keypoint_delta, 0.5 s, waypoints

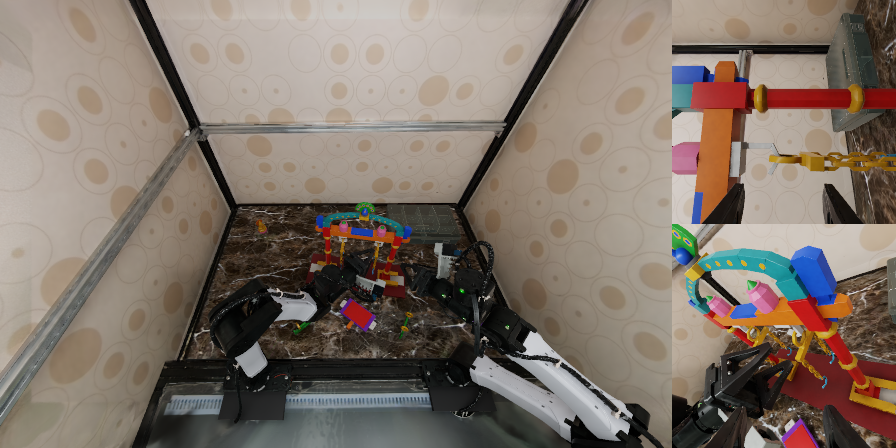R 213 605 351, -52 31 80, 77 57 28, 48. L 111 679 433, 72 0 69, -1 100 1, 48. Camera 897, 0 76 65, 100 0 0

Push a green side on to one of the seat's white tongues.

R500500501496498498503503501 L488503483497497504497506504
